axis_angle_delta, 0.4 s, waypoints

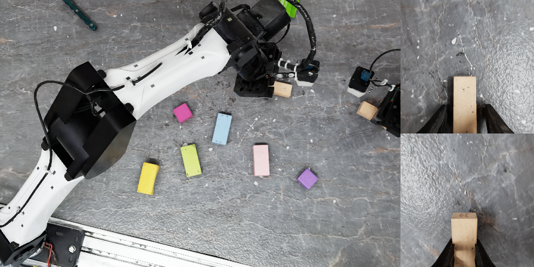R 384 -305 37, 3 16 -99, 96 -28 -1, 24. L 402 -84 15, -2 -50 -87, -100 1 2, 44. Camera 141 0 755, 17 4 -98, 23 -97 0

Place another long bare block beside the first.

right position: -0.3 0.0 0.9; rotation: -0.18 -0.98 0.05 0.4; gripper: 0.0
left position: 0.4 0.9 4.5; rotation: 0.01 -0.21 0.98 5.2; gripper: 4.5
